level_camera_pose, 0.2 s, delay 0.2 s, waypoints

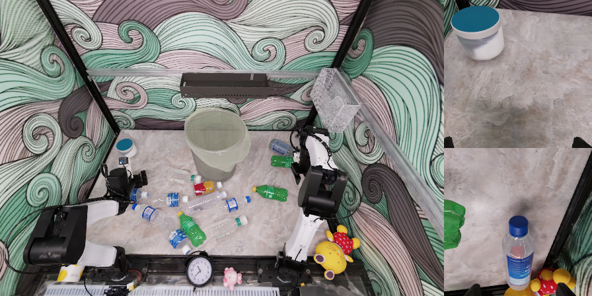R 358 744 443, 18 96 -22, 98 -15 11, 58. L -410 785 507, -17 48 86, 98 3 18, 94. Camera 879, 0 76 64, 100 0 0
R589686361518596478598485511058 L398696377483548586598503518094

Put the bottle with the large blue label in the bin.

R591693360518596478598485511057
